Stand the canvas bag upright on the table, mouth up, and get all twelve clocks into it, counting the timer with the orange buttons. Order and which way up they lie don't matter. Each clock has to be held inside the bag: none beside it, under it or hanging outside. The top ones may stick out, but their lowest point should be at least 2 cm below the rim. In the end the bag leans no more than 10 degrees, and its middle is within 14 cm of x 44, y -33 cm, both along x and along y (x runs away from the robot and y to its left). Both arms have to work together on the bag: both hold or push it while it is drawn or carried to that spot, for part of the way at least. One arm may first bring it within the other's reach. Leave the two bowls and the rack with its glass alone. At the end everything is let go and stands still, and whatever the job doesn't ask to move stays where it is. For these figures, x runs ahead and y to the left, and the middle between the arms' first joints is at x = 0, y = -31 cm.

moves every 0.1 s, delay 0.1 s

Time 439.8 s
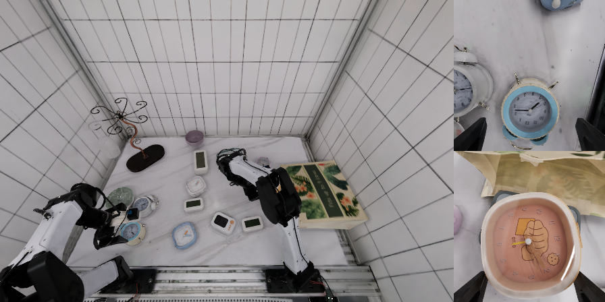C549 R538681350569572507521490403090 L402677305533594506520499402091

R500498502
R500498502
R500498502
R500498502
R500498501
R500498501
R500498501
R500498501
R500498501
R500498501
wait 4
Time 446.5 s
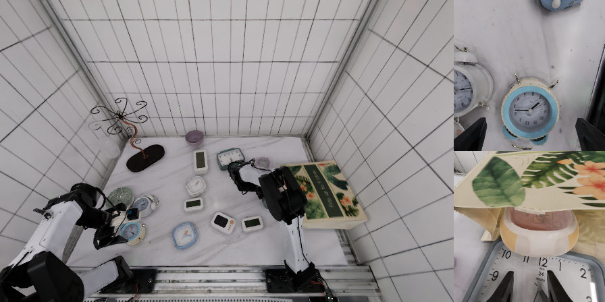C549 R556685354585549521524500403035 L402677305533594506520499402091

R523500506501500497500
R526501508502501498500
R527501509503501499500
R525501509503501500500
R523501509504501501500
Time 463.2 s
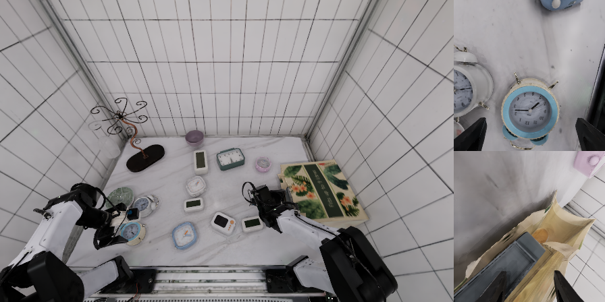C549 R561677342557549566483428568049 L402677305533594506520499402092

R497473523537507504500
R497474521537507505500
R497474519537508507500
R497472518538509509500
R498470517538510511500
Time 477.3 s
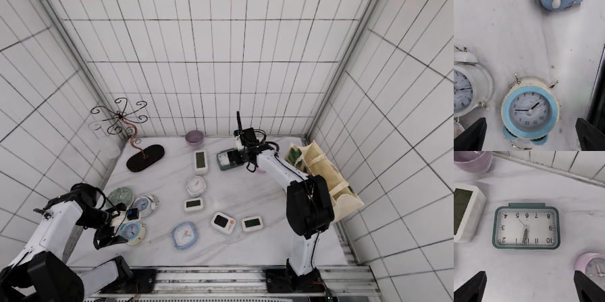C549 R513666388476578559593501536092 L402677305533594506520499402092

R484519531507503501500
R485513527507503501500
R487505526508503501500
R488497526509503501500
R489495527509503501500
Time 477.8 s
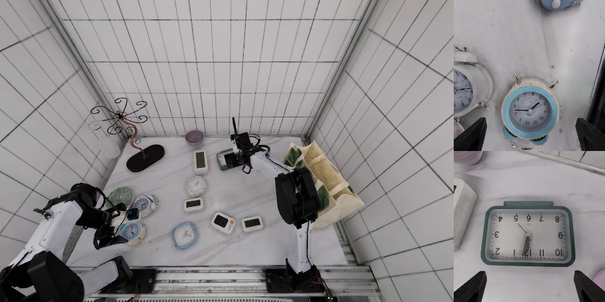C549 R509677393476578557593502536092 L402677305533594506520499402092

R490498524507503501500
R492499520506503500500
R492498518506503500500
R493496517506503501500
R493496516506503501500
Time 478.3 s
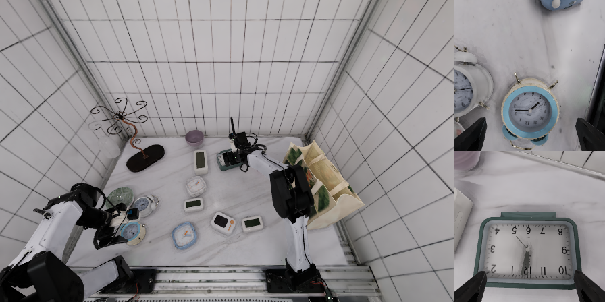C549 R507681398476578558593502536092 L402677305533594506520499402092

R493496516506503501500
R493496516506503500500
R494494514506503500500
R495492513506503500500
R495491511506503500500
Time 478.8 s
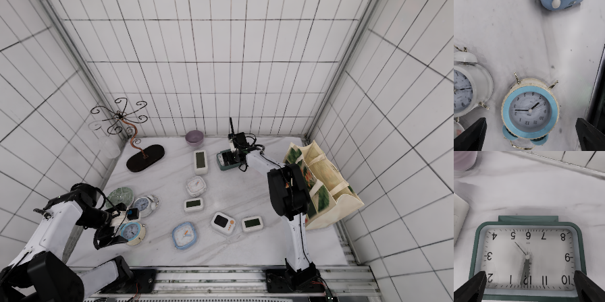C549 R506683400476577559593502536092 L402677305533594506520499402092

R495490511506503500500
R495491510506503500500
R495491510506503500500
R496492509505502500500
R498495506504502500500
R500497504
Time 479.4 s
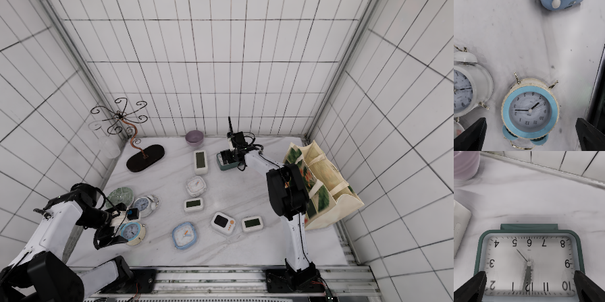C549 R505681402477575562594501534092 L402677305533594506520499402092

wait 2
R500502499
R500502498
R500502498
R500502498
R500502498
R500502498
R500502498
R500502498
R495506512
R489509525
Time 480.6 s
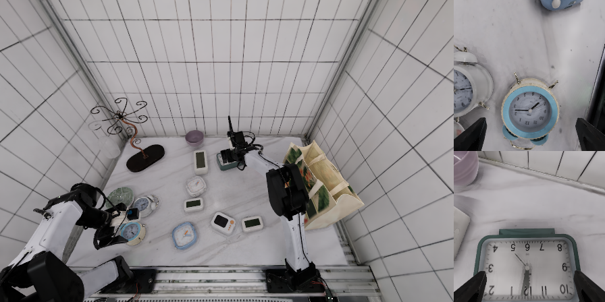C549 R505680404478574564594500533092 L402677305533594506520499402092

R488508528
R488508529
R488507530
R489503527
R491511524
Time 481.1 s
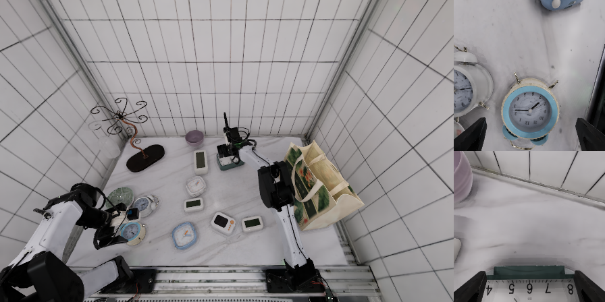C549 R499684419477571566594500533092 L402677305533594506520499402092

R493518520496499499500
R494522517496499499500
R498528509496500499500
R507523489492500497500
R511513477492500497500
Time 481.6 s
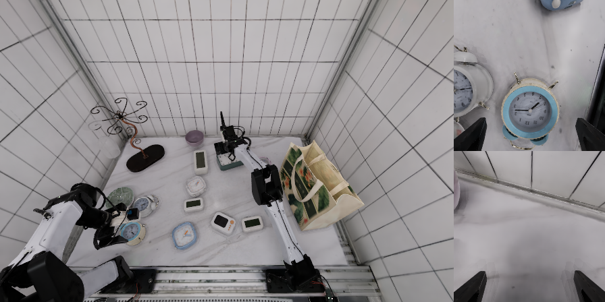C549 R496690426477572565594500533092 L402677305533594506520499402092

R515512466487500496500
R518514457482500494500
R518516455480500493500
R519518451477500492500
R520519448475500491500
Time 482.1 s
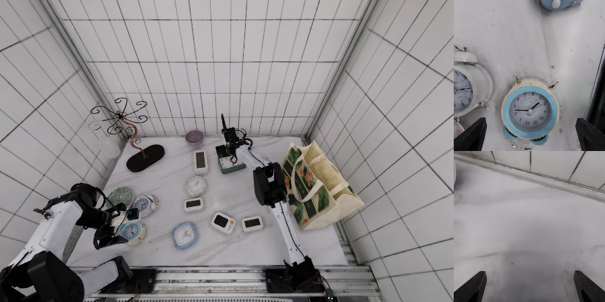C549 R499691417480578559594500533092 L402677305533594506520499402092

R521520445473500490500
R522520442472499490500
R522518439471499490500
R522515439471499490500
R521509440472500491500
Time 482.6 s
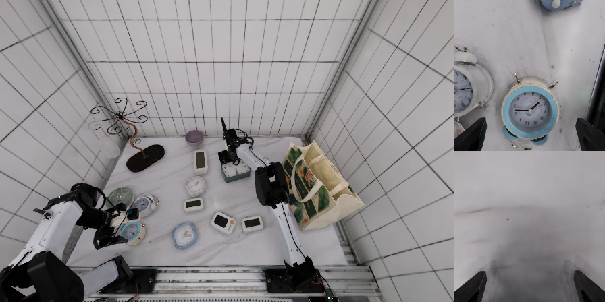C549 R504696405487590541595499533092 L402677305533594506520499402092

R520502444476499492500
R522502440476499492500
R522503440473498490500
R521503440470498489500
R520502443469498489500
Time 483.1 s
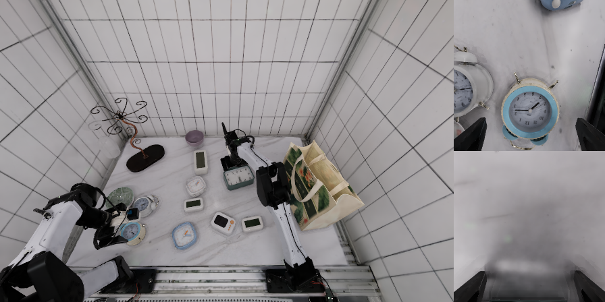C549 R509697392493597522595500532092 L402677305533594506520499402092

R518503448472498490500
R516504454476498492500
R513502462481498494500
R509501473487498496500
R506500480490498498500
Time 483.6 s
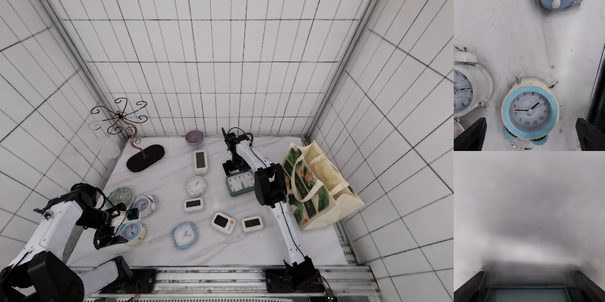C549 R513697381501600501595499532092 L402677305533594506520499402092

R505500483492498498500
R504500485492498498460
R504500485493498499460
R504500487494499499464
R504500488494499499464
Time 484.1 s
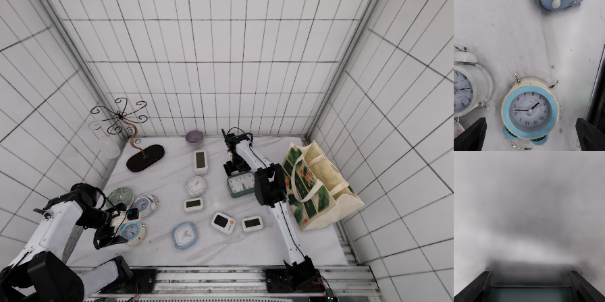C549 R513697380502600498595499533083 L402677305533594506520499402092

R504500489495500499464
R503500493496500499490
R502500498
hold
R500500503
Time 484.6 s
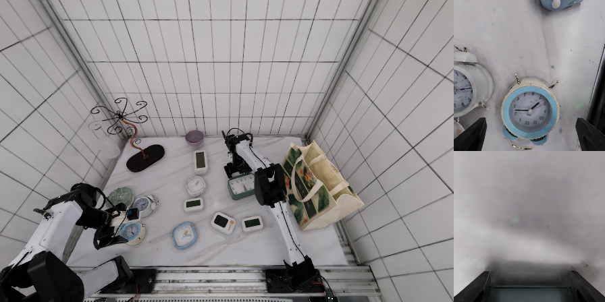C549 R514697376503600492594500534083 L402677305533594506520499402092

R500500503
R501485500
R503470497
R502471497
R502476499
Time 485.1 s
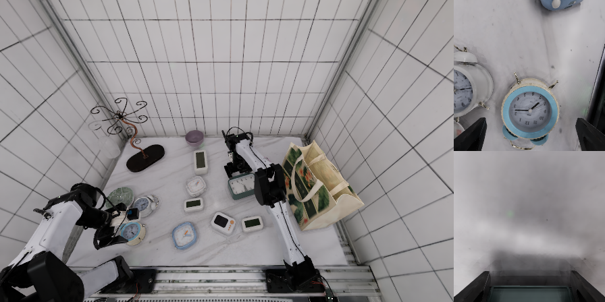C549 R514695375504600491594500534083 L402677305533594506520499402092

R501482500
R500483502504500501490
R499483504505500502490
R499484505505500502490
R499484505505500502490
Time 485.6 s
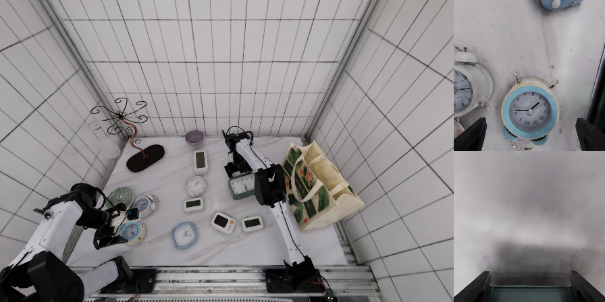C549 R515694374504599489594500534083 L402677305533594506520499402092

R499485506505500502490
R499490504503500501490
R500497502
R500502501
R501503501
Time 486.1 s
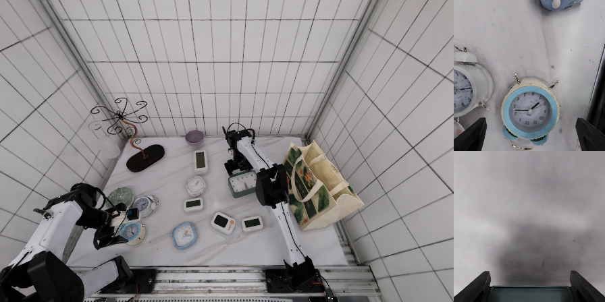C549 R514689375503600493594500534083 L402677305533594506520499402092

R500503501
R500503500
R500504500
R501505498
R502507498
R502507498
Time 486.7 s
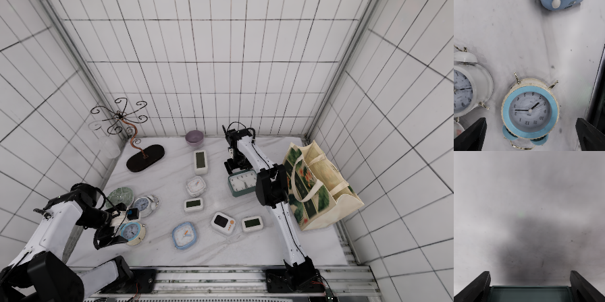C549 R514688376502600495594500534083 L402677305533594506520499402092

R501507498
R500506498
R500503499
hold
hold
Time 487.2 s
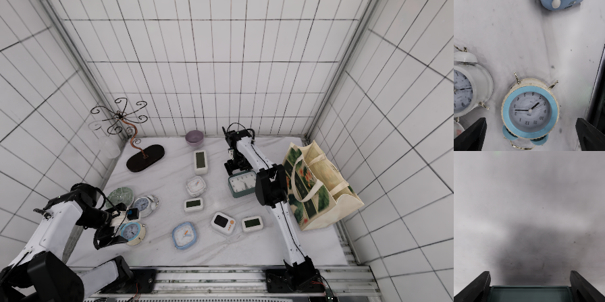C549 R514690375503600493594500534083 L402677305533594506520499402092

R501496498508501502490
R501492497516501505490
R500481498524502508490
R492461516535502512490
R487454526541502513490
R486458525540502513490
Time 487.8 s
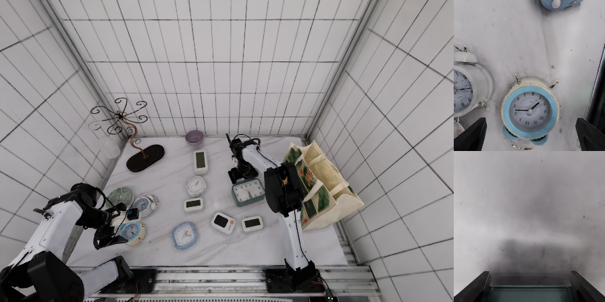C549 R518689367499600507594499533083 L402677305533594506520499402092

R488464520537503512490
R489465520536503512490
R489462520537504512490
R489458521538503513490
R489455521538503514490
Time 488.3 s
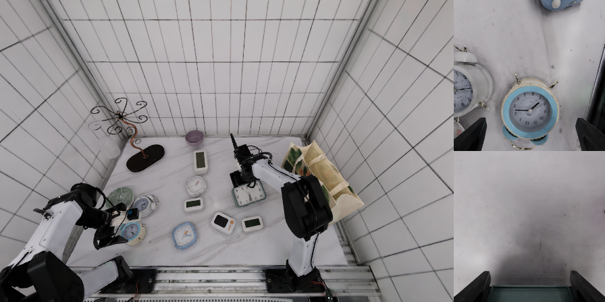C549 R518685365492594534595497532083 L402677305533594506520499402092

R489453521539503514490
R489453521539504514490
R490454520539504514490
R491456519539504514490
R493458517539505514490
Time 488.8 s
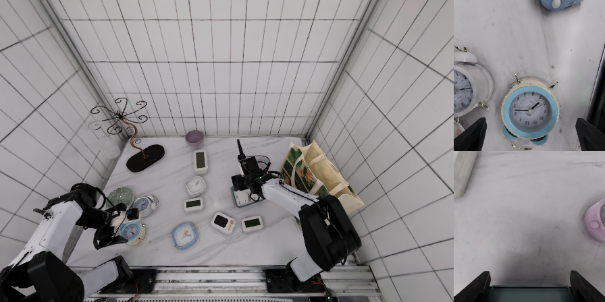C549 R518678364482576562595497531083 L402677305533594506520499402092

R495461515538505513490
R497464512537505512490
R499468508536505512490
R501472504535504511490
R502477501534504510490
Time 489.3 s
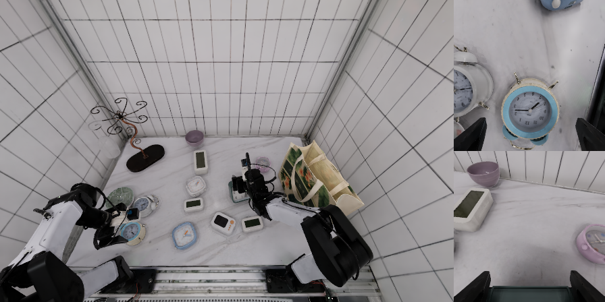C549 R516671365476545586596500527083 L402677305533594506520499402092

R502481500533504510490
R502491498527503508490
R503500496521502506490
R503506495513501504490
R503512494506501502490
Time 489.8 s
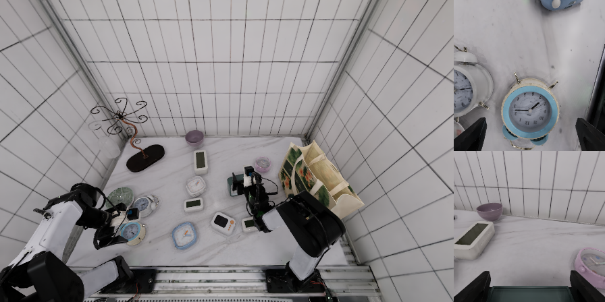C549 R516667366476508597597500524083 L402677305533594506520499402092

R503513493
R503514493
R503514493496501499490
R503515493496501499490
R503515493496501499514
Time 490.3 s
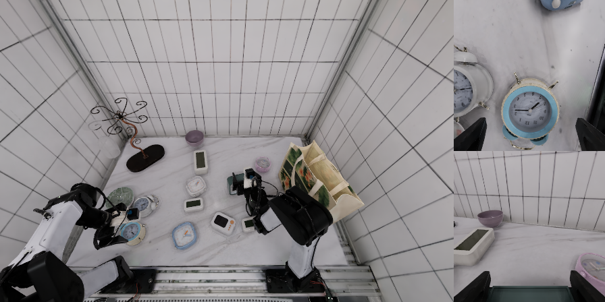C549 R516667366476504597597500524083 L402677305533594506520499402092

R503515493496501499510
R502514494495500499509
R501508498
R501508498497500500500
R501507498
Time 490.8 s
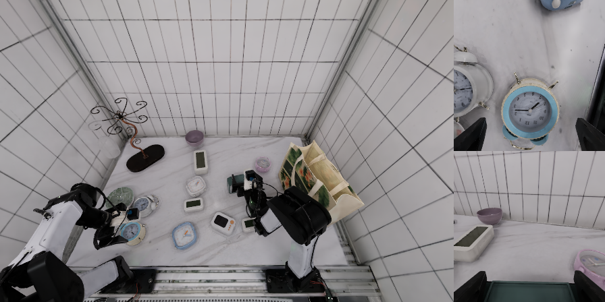C549 R517669365476505597597500524092 L402677305533594506520499402092

R501507499
R500506499
R501496498492500499500
R501486496487500497500
R501485496481500496500
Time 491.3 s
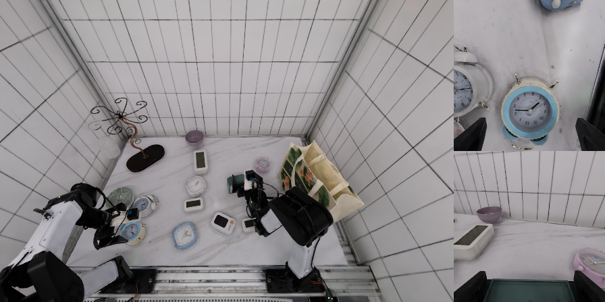C549 R517670364477510597597500524092 L402677305533594506520499402092

R499482499480500495500
R496479503481499495500
R495478505481499496500
R495478503482498496500
R496476504482498497500
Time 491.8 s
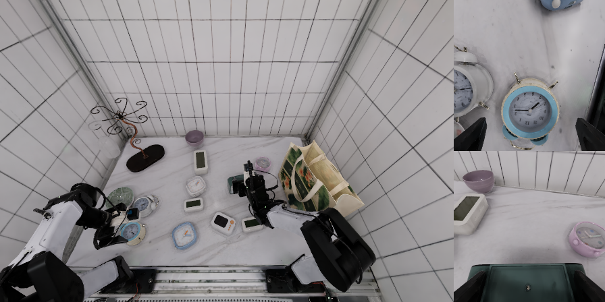C549 R518672362482548586598499521092 L402677305533594506520499402092

R496476503482497497500
R497476503482497497500
R496477504483498498500
R495478506483498498500
R495479507483498498500
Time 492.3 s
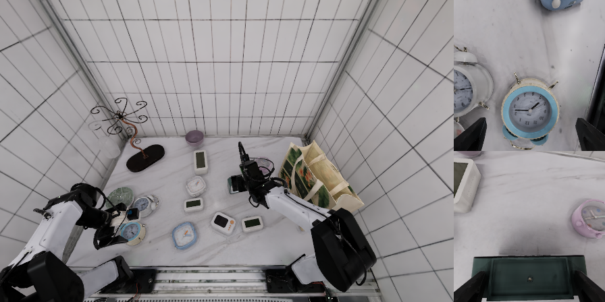C549 R518672360486573567598498522092 L402677305533594506520499402092

R495478508484498498500
R495478508484498499500
R495479507484497499500
R495480508484497499500
R495482508484497500500
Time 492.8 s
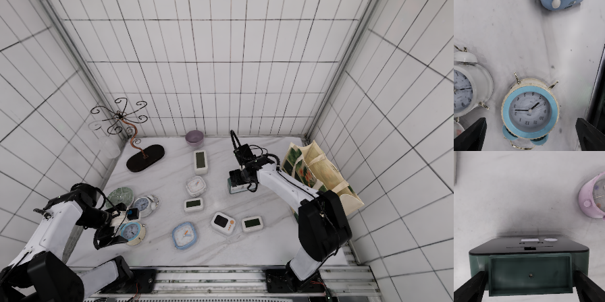C549 R519672359495593536598497522092 L402677305533594506520499402092

R495483508484497500500
R495485507484497500500
R496486507483497499500
R496488506483497499500
R497487506490497501500
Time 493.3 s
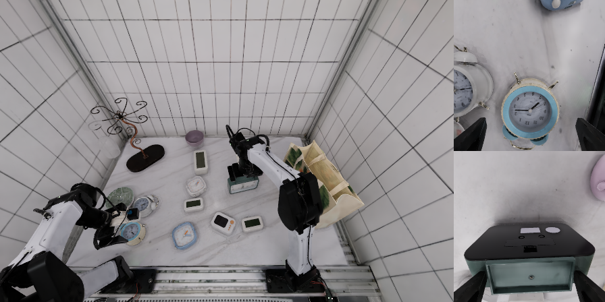C549 R518673360501600509598497521092 L402677305533594506520499402092

R497487504497496503500
R497487505502496504500
R495487510505496504500
R493487516508496505500
R492487519509496506500
